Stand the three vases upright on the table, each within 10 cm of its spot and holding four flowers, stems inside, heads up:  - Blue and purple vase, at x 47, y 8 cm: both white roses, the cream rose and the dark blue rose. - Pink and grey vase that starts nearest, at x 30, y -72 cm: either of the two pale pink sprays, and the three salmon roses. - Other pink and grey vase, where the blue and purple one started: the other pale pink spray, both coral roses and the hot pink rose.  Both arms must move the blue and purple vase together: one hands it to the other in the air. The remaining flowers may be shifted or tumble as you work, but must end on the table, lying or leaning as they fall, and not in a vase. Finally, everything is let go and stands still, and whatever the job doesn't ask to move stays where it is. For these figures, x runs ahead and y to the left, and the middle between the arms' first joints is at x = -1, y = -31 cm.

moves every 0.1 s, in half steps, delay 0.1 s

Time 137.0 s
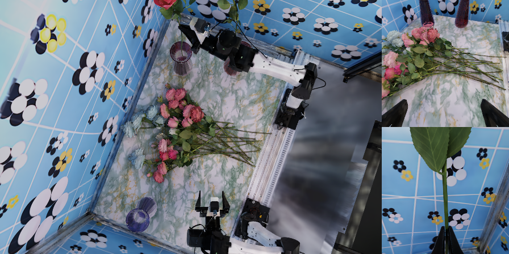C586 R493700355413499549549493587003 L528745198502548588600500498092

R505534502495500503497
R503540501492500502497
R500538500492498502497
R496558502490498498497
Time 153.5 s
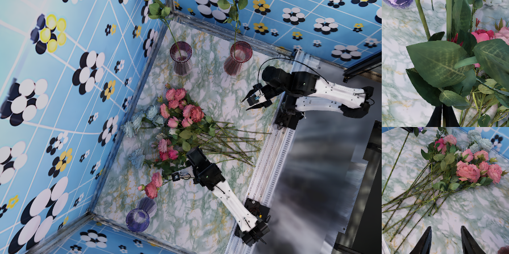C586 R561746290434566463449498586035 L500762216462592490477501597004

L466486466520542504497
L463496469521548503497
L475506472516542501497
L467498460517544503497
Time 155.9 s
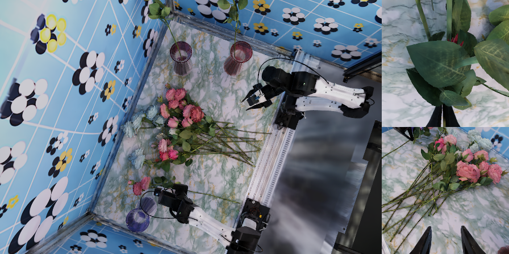C586 R561746290434566463449498586036 L485788194482596519520485597004

L499524503508502498497
L501526502507502497497
L502522504505502497497
L504516503506502499497
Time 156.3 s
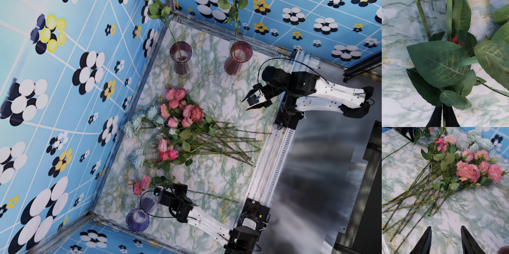C586 R561746290434566463449498586036 L485790194482597519520485597004

L502512504506502499527
L502510504506502499527
L502508504506502499519
L502508504506502499500
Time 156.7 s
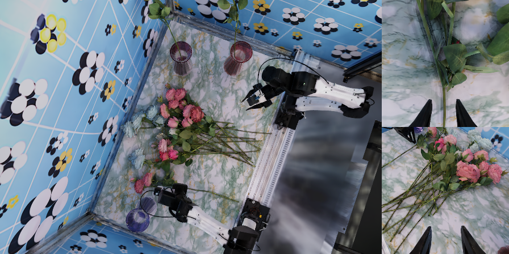C586 R561746290434566463449498586036 L485791194482597519520484597029

L504508503506502499500
L504508503
L503504501
hold
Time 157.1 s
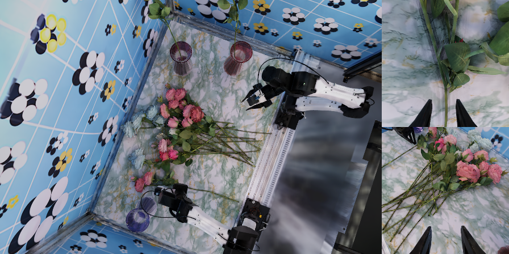C586 R561746290434566463449498586036 L485792194483596521520482596029

hold
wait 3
L505476496
L508454489
L518420487500502500500
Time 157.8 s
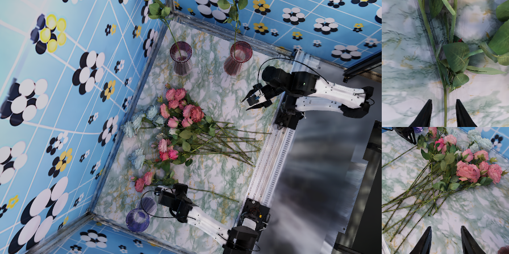C586 R561746290434566463449498586036 L485792194484596522521482596029

L521386488
L532372516501510511500
L551382540497518512500
L566414557494522510500
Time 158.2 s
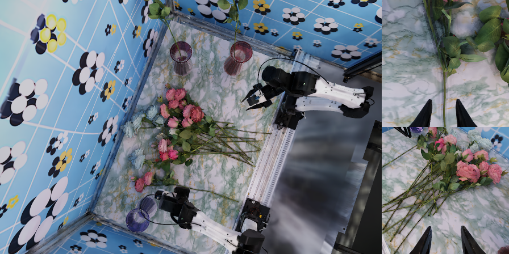C586 R561746290434566463449498586036 L488780194482596523523482596029

L569438564491522509500
L560450560489518510500
L538456537492510511500
L534452539493508512500
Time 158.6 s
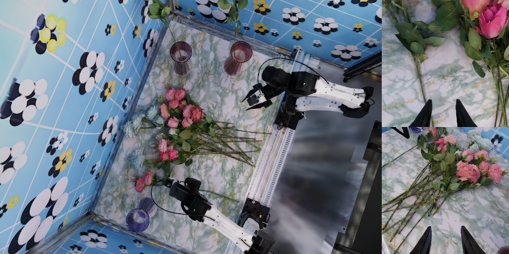C586 R561746290434566463449498586036 L500773206484596523538484591029

L535446545494510516500
L540440556494512519500
L533446544497510517500
L531446541497508517500
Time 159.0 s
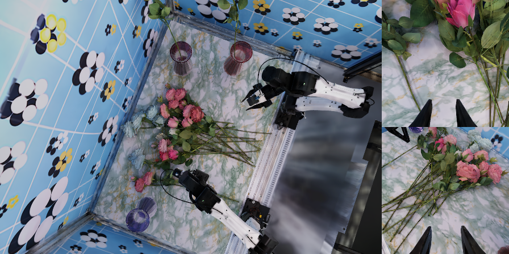C586 R561746290434566463449498586036 L507770215483596522548489587029

L532446542496506515500
L540442554495510518500
L533448546497508517500
L537460540495502513500
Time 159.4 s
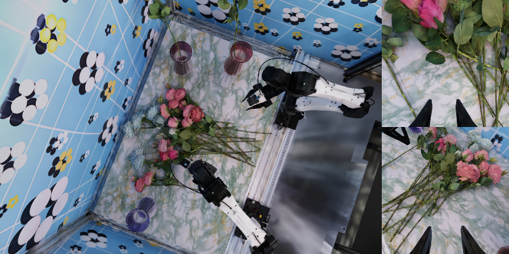C586 R561746290434566463449498586036 L515765224480595522556493582029

L541468538494498510500
L549466550494498510500
L537474540495498509500
L539484534496492506500
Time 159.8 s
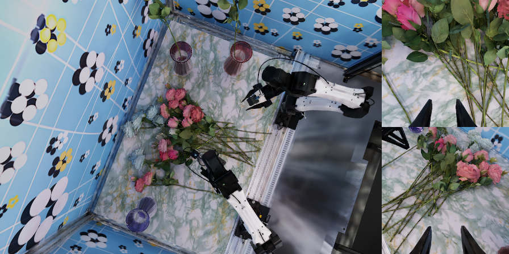C586 R561746290434566463449498586036 L522761231478595522560495580029

L544488532495486504500
L553486545495484504500
L543486539497488504500
L542486535497486504500
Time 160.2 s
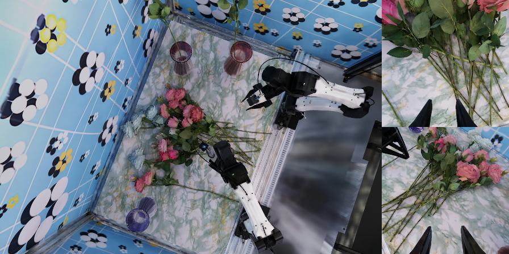C586 R561746290434566463449498586036 L532761239478595521561496579029

L545488534495484504500
L555486544495482504500
L548488535497486504500
L544490532497484504495
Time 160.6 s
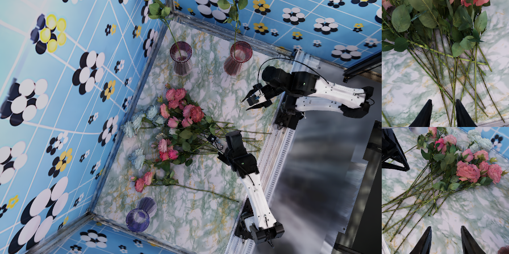C586 R561746290434566463449498586036 L541761247479596519559496581029

L544488532495482504495
L555488544496484506500
L547490533496488506500
L544500527495486504500
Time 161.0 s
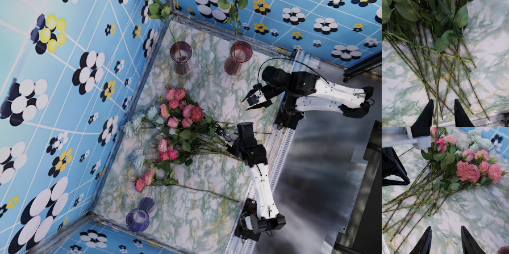C586 R561746290434566463449498586036 L550761255480596519556496583025

L535502525495484504500
L530502530496486506500
L521516521496490506500
L508520507496492506500
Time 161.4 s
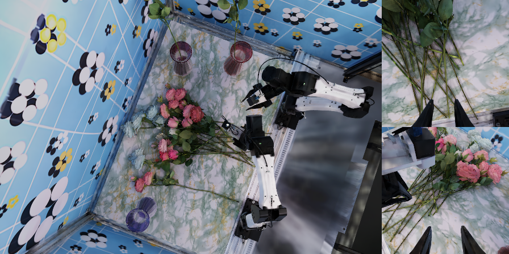C586 R561746290434566463449498586036 L556762260480596517553496585025

L495522503497492508500
L492524502497492508500
L492520502497494508500
L490518503497494508500
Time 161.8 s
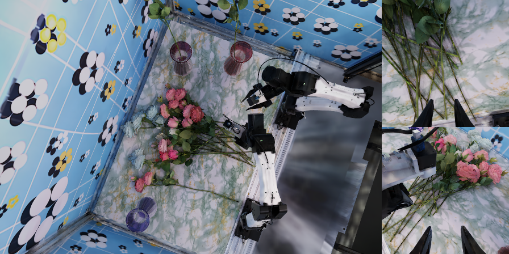C586 R561746290434566463449498586036 L558766262480597516552497586025

L489516501497496508500
L488518499497496508500
L488522499497496508500
L487522500497496508500
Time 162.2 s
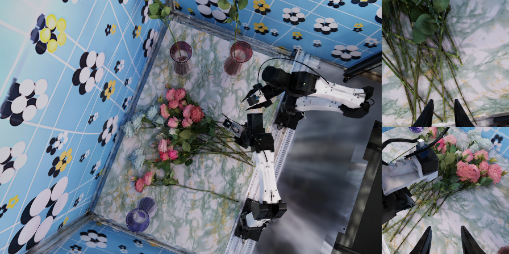C586 R561746290434566463449498586036 L558768262480597515551497586025

L487514500497496508500
L487508500497496508500
L486504498497496508500
L487504495497496508500
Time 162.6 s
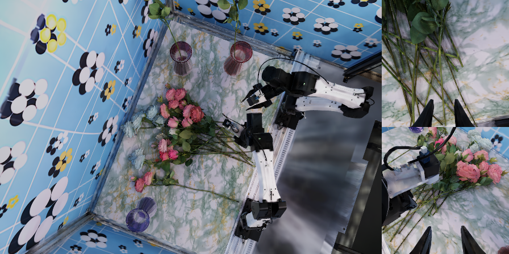C586 R561746290434566463449498586036 L558770263480597515551497586025

L487502495497496508500
L487504495497496508500
L489502496497496508500
L491502495498496505500
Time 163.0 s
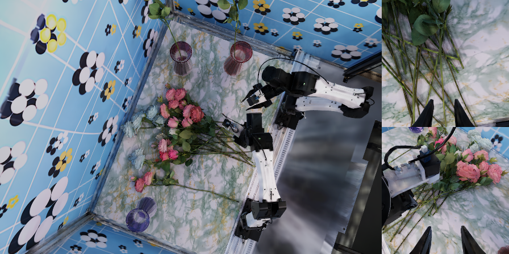C586 R561746290434566463449498586036 L557770263479596515551498586025

L496502495
hold
hold
hold
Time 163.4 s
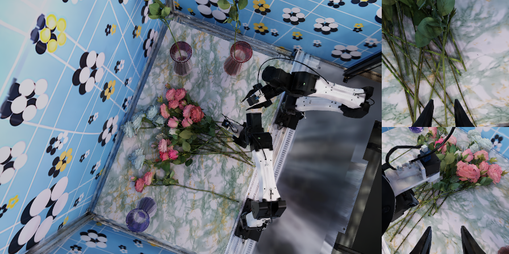C586 R561746290434566463449498586036 L556771262476596514549499587025

hold
L500512500500500500491
L496524502500500500491
L493544503503500501495
L489554510
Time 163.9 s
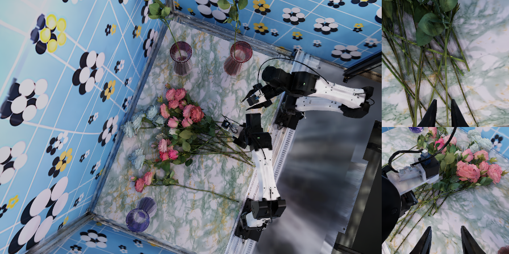C586 R561746290434566463449498586036 L556774261476596512549501587017

L487556515505500502500
L485548523508500503500
L484544528510502502500
L486544522507502501500
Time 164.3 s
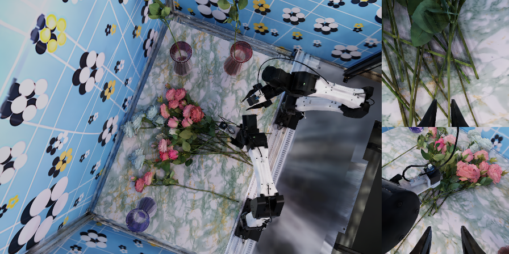C586 R561746290434566463449498586036 L555782261476596512548502588017

L489528519504504500500
L491524518504504500500
L493522517504504500500
L494520512
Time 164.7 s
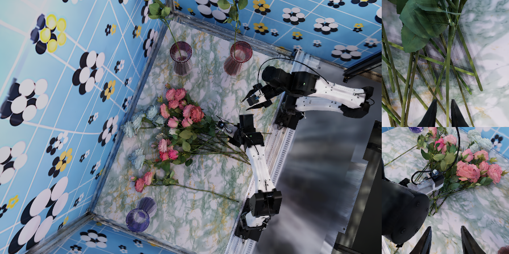C586 R561746290434566463449498586036 L553788262475596513547500588017

L495522509
L495520509
L496520511
L495516509
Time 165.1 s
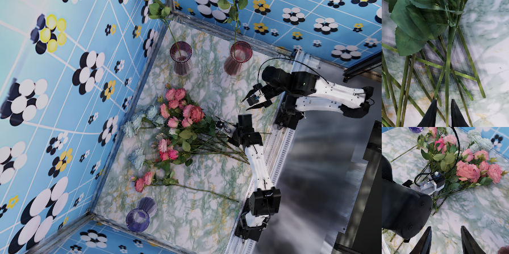C586 R561746290434566463449498586036 L552791263475596514547499588017

L497516508
L497516508
L497514508
L498512505
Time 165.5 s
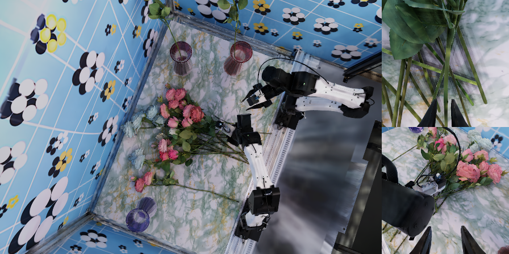C586 R561746290434566463449498586036 L551792264475596514547499588017

L499508503
L500504504
L500504504
L500502504
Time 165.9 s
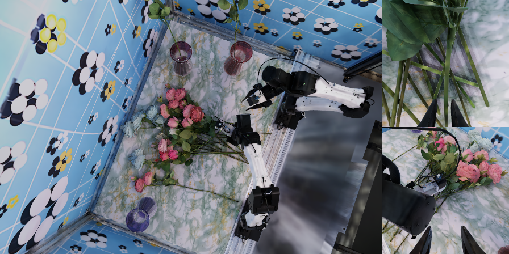C586 R561746290434566463449498586036 L551793264475596514547499588017

L500502504
L502502504
hold
hold
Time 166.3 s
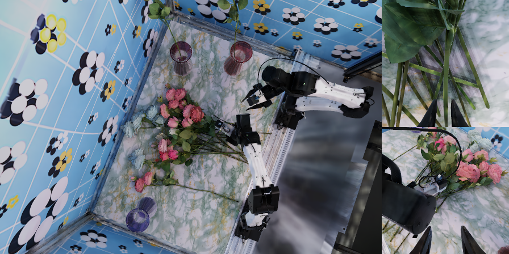C586 R561746290434566463449498586036 L551794264475596514549500587017

hold
hold
L503500501500500500483
L503500501500500500483
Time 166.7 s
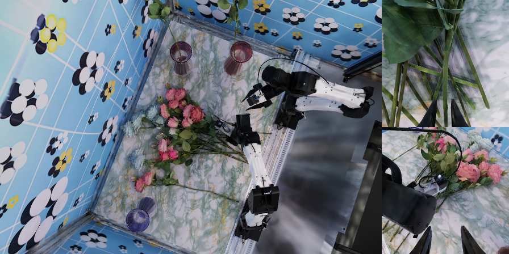C586 R561746290434566463449498586036 L551794264475596514549500587011

L501500502500500500495
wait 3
L501486502
L501474502502500504497
L500452500505500506497
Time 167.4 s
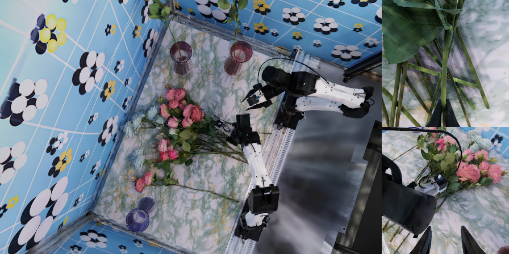C586 R561746290434566463449498586036 L551794264475596515549499587004

L499432498507500510497
L492404493511500517497
L488372490516500523497
L484346481521500530497
